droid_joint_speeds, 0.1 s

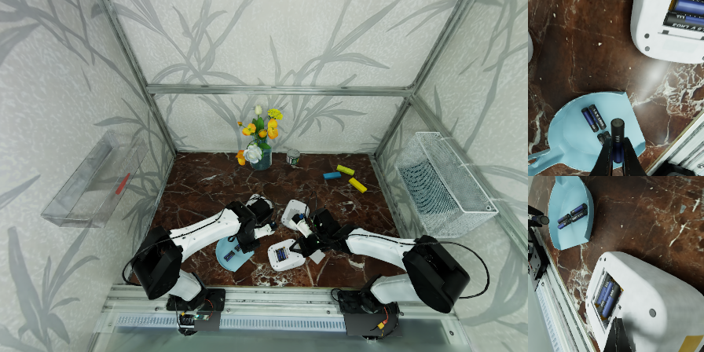R joints 38 80 32 -10 -35 16, 170 -46 63, -1 71 -70, 54 -58 -61, 0. L joints -45 85 58 -60 -1 19, 176 123 90, 3 -3 -100, -91 -42 -2, 10. Camera -131 60 892, 62 1 -78, 1 -100 0

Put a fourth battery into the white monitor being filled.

[-0.02, 0.02, 0.02, -0.01, -0.01, -0.02, 1.00, -0.23, 0.07, 0.03, 0.29, 0.03, 1.17, 0.94]
